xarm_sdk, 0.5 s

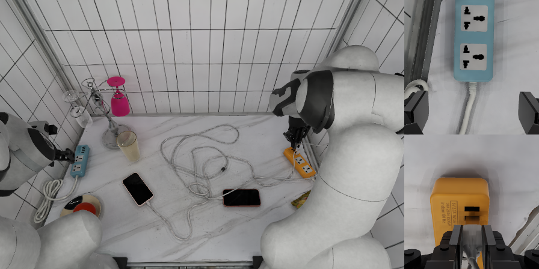R 495 -465 73, -32 -13 -94, 41 -91 -1, 14. L 366 494 148, 25 4 -97, 15 -99 0, 65. Camera -111 -49 892, 63 0 -78, -1 -100 -1
right.set_servo_cartesian([494.7, -465.2, 73.3, -179.5, 20.1, 24.3])
right.set_gripper_position(141)
left.set_servo_cartesian([366.1, 493.6, 148.4, -179.8, -14.7, 8.8])
left.set_gripper_position(653)

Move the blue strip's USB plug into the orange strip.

right.set_servo_cartesian([494.8, -465.2, 73.4, -179.6, 20.1, 24.2])
right.set_gripper_position(4)
left.set_servo_cartesian([366.6, 493.0, 147.8, -179.9, -14.7, 8.7])
left.set_gripper_position(654)
